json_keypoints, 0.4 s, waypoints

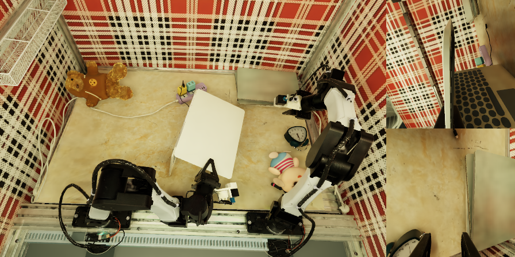R 401 -366 173, 41 39 -83, 91 -6 42, 34. L 158 -64 170, 98 -20 1, 7 31 -95, 5. Camera -161 3 892, 53 -1 -85, 3 -100 3
{"right": {"points": [352.2, -412.2, 272.8, 376.6, -364.3, 162.3, 425.1, -367.3, 184.6]}, "left": {"points": [40.4, -39.7, 168.5, 158.7, -60.5, 157.9, 156.9, -68.1, 181.2]}}

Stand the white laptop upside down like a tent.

{"right": {"points": [351.9, -412.0, 273.4, 375.5, -364.1, 162.5, 424.9, -366.9, 185.1]}, "left": {"points": [43.4, -37.5, 167.1, 162.7, -52.4, 148.6, 160.6, -63.9, 186.5]}}
